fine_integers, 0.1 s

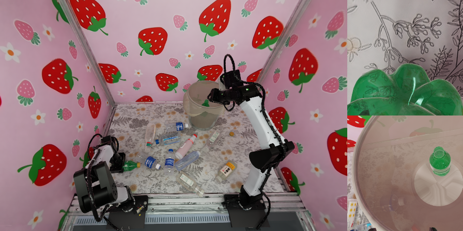R 448 -156 344, 64 27 -72, 1 -94 -34, 47. L 184 375 41, 0 -2 -100, 100 8 0, 57. Camera -118 62 883, 64 0 -77, -1 -100 -1
44815,-15635,34416,-26411,1460,-9514,4704,18449,37530,4107,21262,23004,-202,5714

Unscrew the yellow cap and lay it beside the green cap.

42021,-14806,35265,-25713,1223,-9056,4776,16937,36953,8598,21477,23196,-1075,5096
